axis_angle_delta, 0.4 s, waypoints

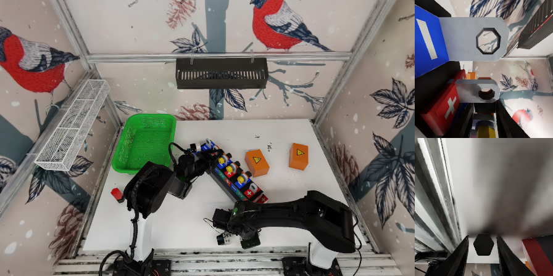R 110 -97 15, 6 -28 -96, 98 19 0, 42. L 420 9 137, 60 -80 -2, 1 -1 100, 32. Camera -111 72 887, 64 -1 -77, -2 -100 0

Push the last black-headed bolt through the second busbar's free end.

right position: 0.1 0.3 0.1; rotation: 0.87 0.01 0.49 1.4; gripper: 4.2
left position: 0.0 0.0 0.0; rotation: 0.10 0.10 0.99 0.1; gripper: 2.2
